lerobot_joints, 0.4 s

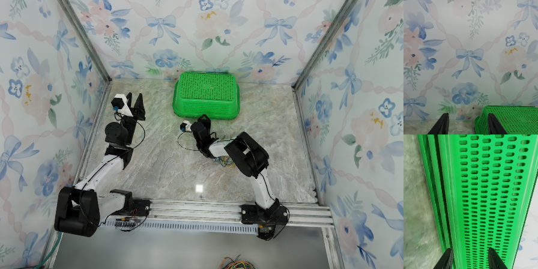R joints 45 124 63 35 42 -71, 448 -21 74, 94 -1 -34, 34 -2 94, 36. L joints -8 65 30 49 -1 -5, 379 257 333, 97 -11 23, -14 -99 10, 42. Camera -125 -18 998, 46 1 -89, 4 -100 2
{"right_j1.pos": 44.9, "right_j2.pos": 124.1, "right_j3.pos": 63.3, "right_j4.pos": 34.7, "right_j5.pos": 42.4, "right_j6.pos": -70.7, "right_grip.pos": 39, "left_j1.pos": -7.7, "left_j2.pos": 65.0, "left_j3.pos": 29.9, "left_j4.pos": 48.5, "left_j5.pos": -1.3, "left_j6.pos": -5.5, "left_grip.pos": 45}

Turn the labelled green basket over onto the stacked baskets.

{"right_j1.pos": 47.5, "right_j2.pos": 113.9, "right_j3.pos": 61.3, "right_j4.pos": 22.5, "right_j5.pos": 45.4, "right_j6.pos": -67.4, "right_grip.pos": 100, "left_j1.pos": -7.7, "left_j2.pos": 65.0, "left_j3.pos": 29.9, "left_j4.pos": 48.6, "left_j5.pos": -1.3, "left_j6.pos": -5.5, "left_grip.pos": 45}
